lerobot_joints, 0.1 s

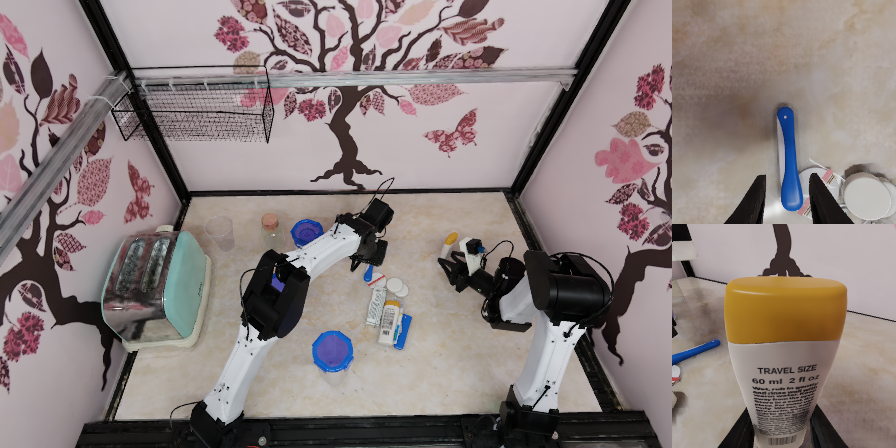R joints -9 120 32 72 -44 -9, 425 -256 65, 80 57 -19, 57 -82 -3, 38. L joints -39 136 116 -46 -4 -18, 439 -41 62, 37 -19 -91, -36 -93 5, 33. Camera -124 55 875, 64 0 -77, -2 -100 -1
{"right_j1.pos": -8.9, "right_j2.pos": 119.6, "right_j3.pos": 32.5, "right_j4.pos": 71.7, "right_j5.pos": -43.7, "right_j6.pos": -8.7, "right_grip.pos": 42, "left_j1.pos": -39.1, "left_j2.pos": 136.5, "left_j3.pos": 116.1, "left_j4.pos": -45.9, "left_j5.pos": -4.4, "left_j6.pos": -18.3, "left_grip.pos": 36}

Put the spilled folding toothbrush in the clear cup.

{"right_j1.pos": -14.6, "right_j2.pos": 125.5, "right_j3.pos": 37.7, "right_j4.pos": 76.3, "right_j5.pos": -51.2, "right_j6.pos": -11.1, "right_grip.pos": 28, "left_j1.pos": -39.9, "left_j2.pos": 144.3, "left_j3.pos": 128.8, "left_j4.pos": -52.5, "left_j5.pos": -8.1, "left_j6.pos": -21.5, "left_grip.pos": 36}
